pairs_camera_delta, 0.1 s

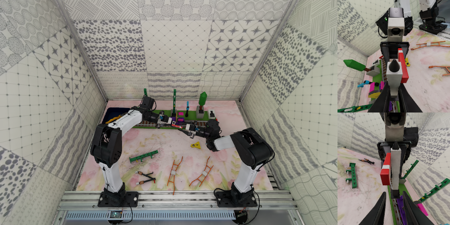R 71 84 847, -95 -22 21, 26 -95 16, 35. L 23 64 827, 93 30 23, -26 95 -16, 16. Camera 878, 0 -64 -76

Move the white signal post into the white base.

R: position x=-11 y=-6 z=+3 rotation rx=+0.1 ry=+0.3 rz=+0.2 grip=+1 | L: position x=+0 y=+0 z=+0 grip=-16
